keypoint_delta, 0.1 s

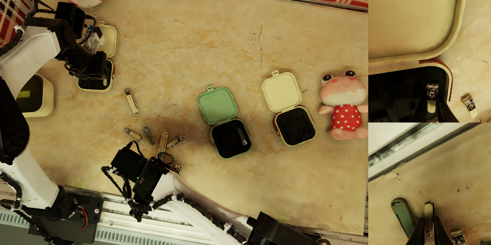R -59 732 -24, 1 100 0, -82 1 58, 11. L -245 726 281, 25 97 -4, 97 -25 -6, 11. Camera 750, 0 98 18, 100 0 0

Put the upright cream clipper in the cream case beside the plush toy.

R500486501492500505507500494 L498503501491502499513497498
